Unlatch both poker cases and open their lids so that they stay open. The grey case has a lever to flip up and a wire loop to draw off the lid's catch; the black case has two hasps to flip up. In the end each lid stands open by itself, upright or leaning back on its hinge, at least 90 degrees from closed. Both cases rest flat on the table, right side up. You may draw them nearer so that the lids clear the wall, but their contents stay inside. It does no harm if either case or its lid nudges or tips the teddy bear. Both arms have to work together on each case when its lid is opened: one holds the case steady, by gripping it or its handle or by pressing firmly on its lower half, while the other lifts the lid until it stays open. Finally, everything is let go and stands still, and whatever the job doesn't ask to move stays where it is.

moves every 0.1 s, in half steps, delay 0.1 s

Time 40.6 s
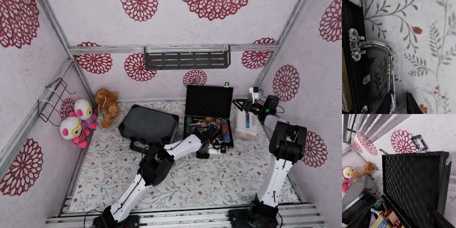C550 R597673418422512561558551564076 L550714356525594522490525404024

R436512455530492467500 L460436492507464474505
R447516470521494473500 L464452494505468478500
R445516469523494471500 L466452502507462474500
R447520468525496469500 L464446508511458468500
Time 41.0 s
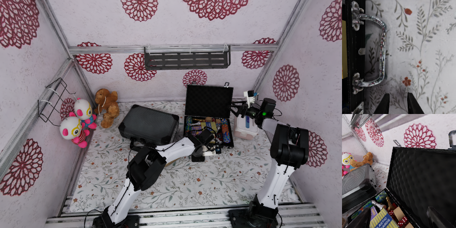C550 R588673412420514559560535572076 L543712352527593525501526403026

R459526472517498475500 L466450508509464472500
R449522470519496473500 L461444510511460470506
R445520467523496469500 L459440514512456466506
R457522472517498475500 L460450508509462472500
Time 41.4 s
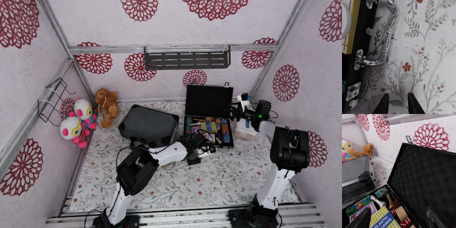C550 R579674405421518558561514578076 L535711349531590532521527406030

R453520470519498473500 L453446512509462470500
R453522470521498471500 L445446515511460468500
R459526472515500475500 L445452511509464472500
R455520474517498475500 L439448515509464472506
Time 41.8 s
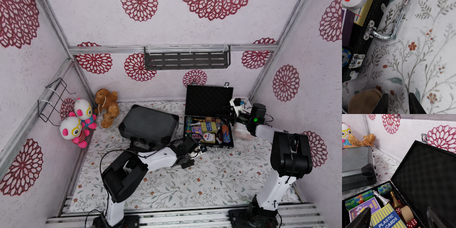C550 R571675398421522558559497581076 L524710347532586539538526411030

R459520476519498473500 L439446515511464470506
R459522472519500473500 L427450511509462472505
R455522472519498473500 L423450512509464474505
R455522474519498473500 L423450516509466474505
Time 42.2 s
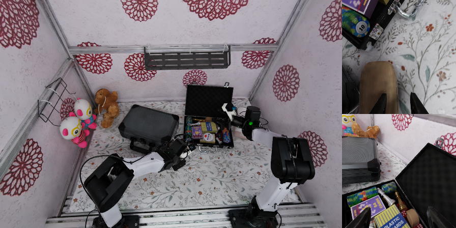C550 R563676393422525558555481582076 L513707346533583546553524419035

R457520474519498473500 L417454516509466474500
R473520485513500481500 L443460513507474480500
R473520483513502481500 L445462515507476480500
R469522483515502479500 L439466517507476478500
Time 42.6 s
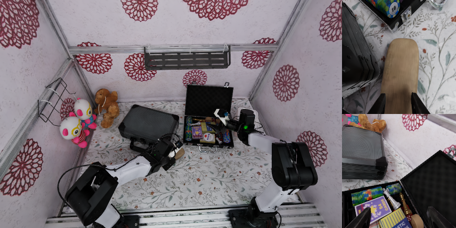C550 R557676389424528558550468581076 L502704347532579552565522427037

R457524472517500475500 L417470514507472476500
R467518482513500481500 L441470511507478480500
R471516485513500481500 L449468516507480478500
R471518483515502479500 L445472519507478476500
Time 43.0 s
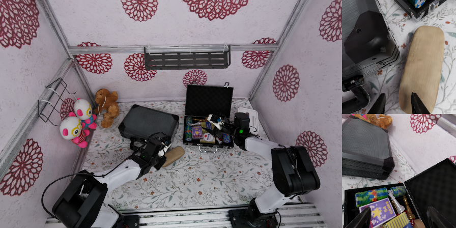C550 R550677384425530559544456578076 L490704348530577557574519436037

R463524474515500475500 L421476520505472476500
R469520481511500480500 L445476515507480480500
R473518485513502481500 L451474520509480478505
R471522483513502479500 L445478523509480478505
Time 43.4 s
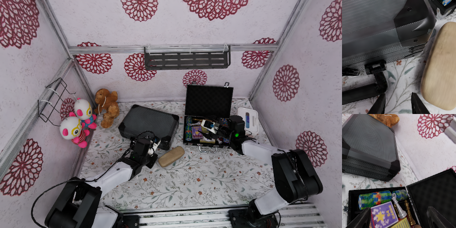C550 R544678379427532560536443574076 L478703350527574561583513446038

R463526474515502475500 L425482527507474476500
R471520483513500481500 L449478522509480480500
R475518485513502479500 L455476524509482478500
R471520485515502477500 L447478528511480478500
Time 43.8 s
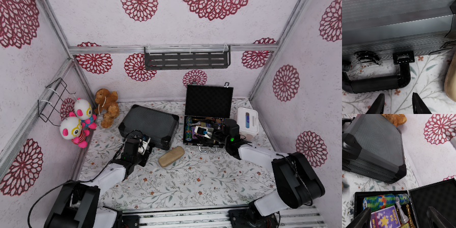C550 R538679375428534561527434570076 L467705352524572564590508457039

R461522474517502475500 L426482535511474476500
R471520481511502480500 L451484526509482482500
R469522479515502477500 L483486515507492486500
R459520476521502471500 L504486508506500490500
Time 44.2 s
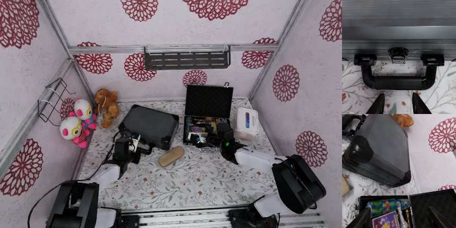C550 R531680370430536561519426565076 L457704356521569569595503468039

R465520476517502475500 L506486506504500492500
R457520472521502471500 L504488504504500492500
R459520474525504469500 L504488504502498494500
R471520483519506473500 L502490504502498494500
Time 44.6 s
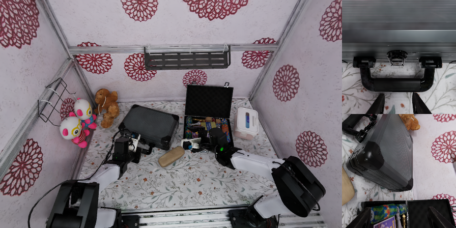C550 R523681364433538564505416554076 L458704356523568570595501468039

R461520476521502471500 L500490502
R459522476526504467500 L500492504
R469522485519506473500 L498492504
R461524480519504473500 L498492504
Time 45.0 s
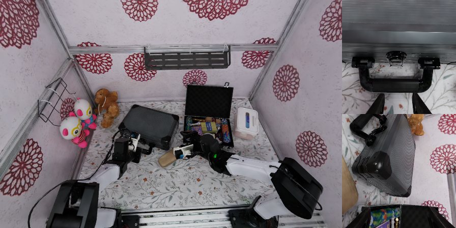C550 R514681356434538565491410543076 L458704356524568570595499469039

R466524490519506473500 L498492502
R462524490519506473500 L500492502
R470516497515504481500 L500494502
R476512503513506483500
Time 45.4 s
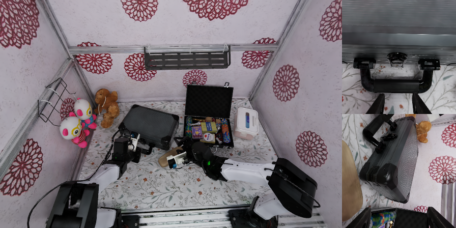C550 R509683351438539568480408534076 L458703357524567570595499469039

R478512505513506485500
R474514503511506484500
R474516499509504486500
R478516503507504488500
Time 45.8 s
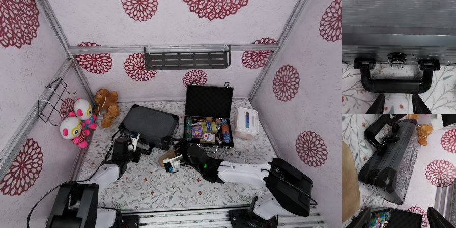C550 R506683350440538570474408528076 L458703357524567570595499469039

R482516503507504488500
R480516503506504490500
R478516501506504490500
R482516503504504492500
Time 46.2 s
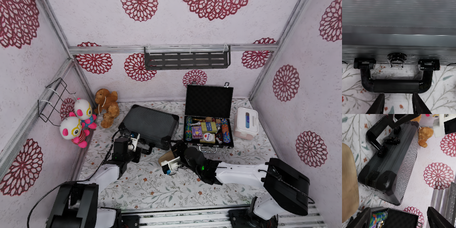C550 R504683348441538571470408525076 L458703357524567570595499469039

R486512507502504494500
R490512510500504496500
R489512512
R492514510
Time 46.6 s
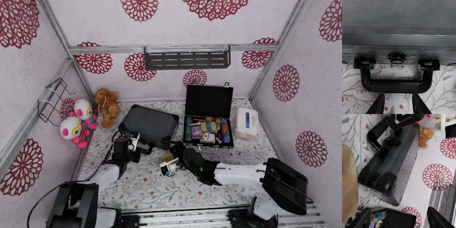C550 R503683348442538572469408523076 L458703357524567570595499469039

R492514510
R494514508
R496510504
R498504500
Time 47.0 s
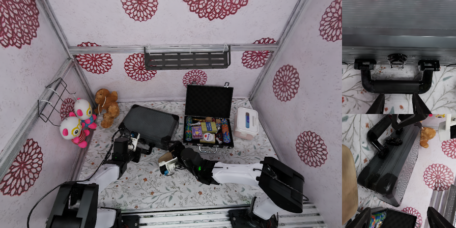C550 R502685349443539572468408524076 L458702357524567571595499469039

hold
hold
hold
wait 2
L503518518496500502505
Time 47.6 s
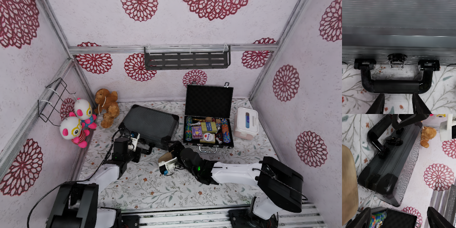C550 R502685349443539573468409524076 L458702357524567570595499469039

L504532536492502504505
L504532534492502504500
L506528534494502504500
L507522532498502504500
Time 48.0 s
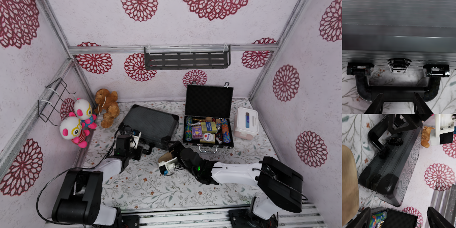C550 R502685349444539573468409524076 L458707361523571567595498469042

L509520532
L509520528
L509516524
L511512525
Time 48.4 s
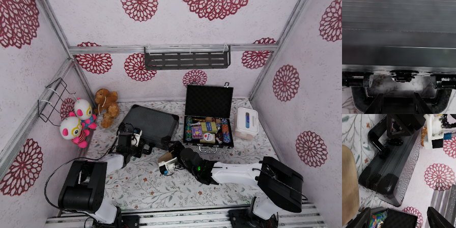C550 R502685349444539573468409524076 L458710365522572565595498469042

L511510519
L511510515
L511510517
L513512519
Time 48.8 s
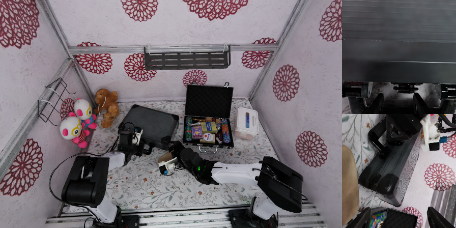C550 R502685349444539573468409524076 L459711368522572566595499469042

L513512519
L511510515
L510508508
L508506504
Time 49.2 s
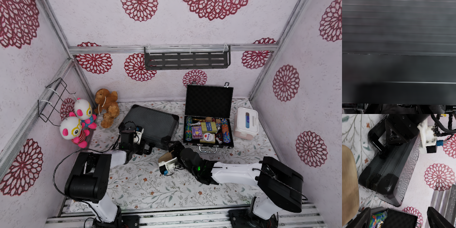C550 R502685349444539573468409524076 L459712370522572566595499469042

L508506502
L508506502
L508508502
L508506502
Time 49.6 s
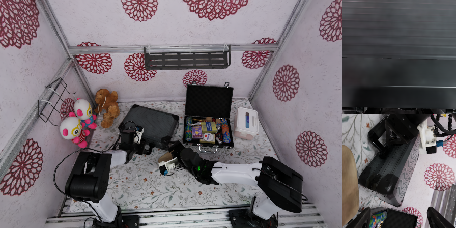C550 R502685349444539573468409524076 L460712370522572566595499469042

L504504500
hold
hold
hold
L500500500500500500473
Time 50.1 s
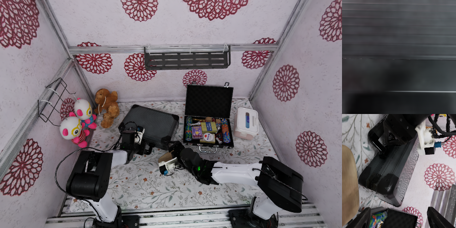C550 R502685349444539573468409524076 L460713370522572566595500468042

L500500500500500500473
L500500502500500500482
L494498502500498502490
L494498502500498502490
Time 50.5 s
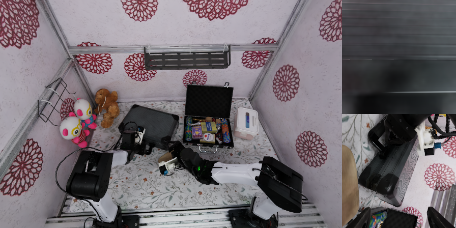C550 R502685349444539573468409524076 L461713370524572565594499467026

L494498502500498502490
L494500498488498505490
L494498494478498509490
L492500490465498512490
L491498486461498514490
L491498486471498511490
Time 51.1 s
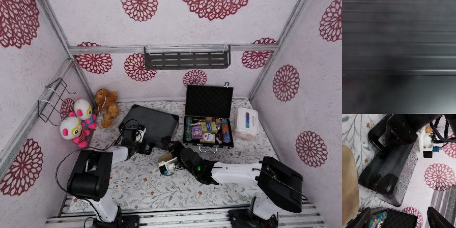C550 R502685349444539573468409524076 L461713370521579557594499467026

L492498490484498507490
L494498494494500504490
L496498496
L496498496508500498490
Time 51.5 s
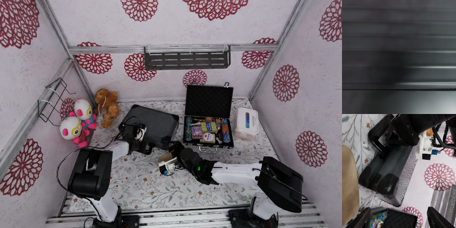C550 R502685349444539573468409524076 L461713369519584550595499467026

L496498496520500493490
L496496496533500489490
L496496496539500488490
L496494496539500488490
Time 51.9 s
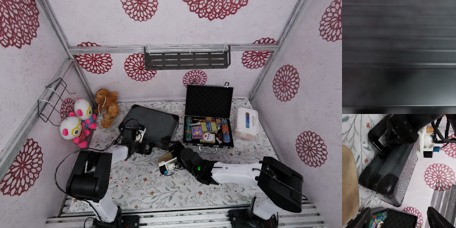C550 R502685349444539573468409524076 L461713369521578559594499467026

L496494496539500488490
L496494496537500488490
L498492498535500488490
L498494498524500491490
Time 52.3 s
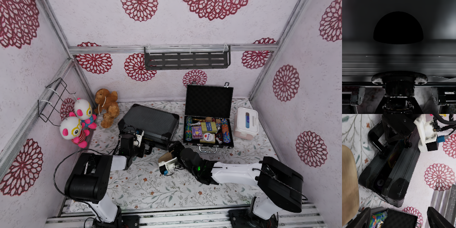C550 R502685349444539573468409524076 L461712368526562574594500467026

L498496500516500495490
L498496500508500496490
L498496498506500498490
L498496498
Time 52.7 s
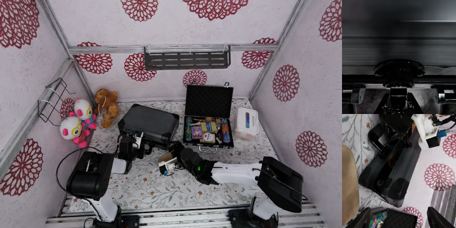C550 R502685349444539573468409524076 L461712368527558577594500467026

L498496498
hold
hold
hold
